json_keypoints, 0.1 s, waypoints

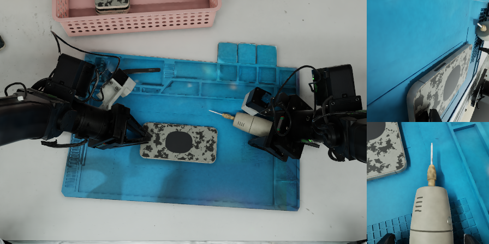R 268 -157 23, 23 62 -75, 93 -36 -1, 59. L 249 67 21, -8 -80 -60, -5 -59 80, 0. Camera -5 -6 859, 32 0 -95, 0 -100 0
{"right": {"points": [240.5, -230.9, 113.5, 230.9, -142.3, 23.8, 304.6, -170.8, 22.7]}, "left": {"points": [259.1, 163.0, 92.9, 248.7, 61.2, 29.4, 249.8, 73.1, 13.3]}}

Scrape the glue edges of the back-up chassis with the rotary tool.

{"right": {"points": [245.2, -228.9, 113.1, 235.7, -141.1, 22.6, 309.7, -170.4, 21.4]}, "left": {"points": [258.0, 163.3, 90.3, 248.8, 63.7, 23.3, 249.8, 76.1, 7.7]}}
